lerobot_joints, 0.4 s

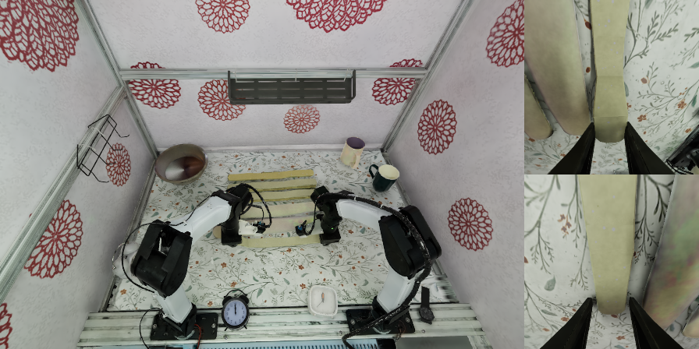R joints 23 105 64 -52 -1 -70, 282 -178 15, -1 -1 -100, 100 7 -1, 50. L joints -28 99 67 -60 0 56, 259 165 59, -2 1 -100, -100 -8 2, 35. Camera -119 70 892, 63 -2 -77, -3 -100 0
{"right_j1.pos": 23.5, "right_j2.pos": 105.3, "right_j3.pos": 64.4, "right_j4.pos": -51.7, "right_j5.pos": -0.9, "right_j6.pos": -69.9, "right_grip.pos": 53, "left_j1.pos": -27.7, "left_j2.pos": 99.2, "left_j3.pos": 67.3, "left_j4.pos": -59.9, "left_j5.pos": -0.2, "left_j6.pos": 56.1, "left_grip.pos": 37}

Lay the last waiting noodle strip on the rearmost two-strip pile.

{"right_j1.pos": 23.5, "right_j2.pos": 105.3, "right_j3.pos": 64.4, "right_j4.pos": -51.7, "right_j5.pos": -0.9, "right_j6.pos": -69.9, "right_grip.pos": 29, "left_j1.pos": -27.7, "left_j2.pos": 99.2, "left_j3.pos": 67.3, "left_j4.pos": -59.9, "left_j5.pos": -0.2, "left_j6.pos": 56.1, "left_grip.pos": 26}
